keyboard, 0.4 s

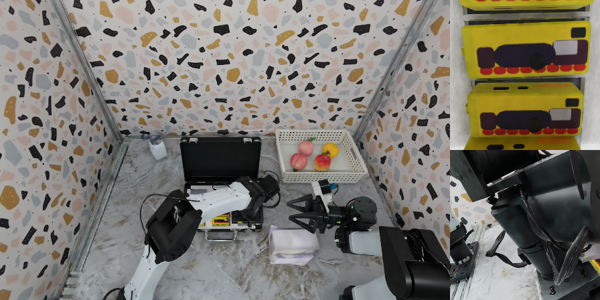R 203 677 369, -99 0 12, 11 36 93, 59. L 75 830 422, -1 98 21, 100 1 0, 60. Camera 873, 0 74 67, 100 0 0

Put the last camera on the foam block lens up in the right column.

R> r2 i1 L> a2 f1 w1 x13
